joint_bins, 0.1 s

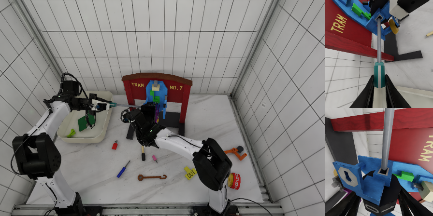R joints 50 108 83 -6 53 -66, 421 -6 222, 94 -11 -31, 31 0 95, 70. L joints 4 106 93 -42 52 103, 456 209 226, 42 -76 -50, -70 8 -71, 22. Camera -120 -62 880, 64 0 -76, 0 -100 0

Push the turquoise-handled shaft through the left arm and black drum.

128 128 127 129 128 128 79 128 128 128 128 128 128 0
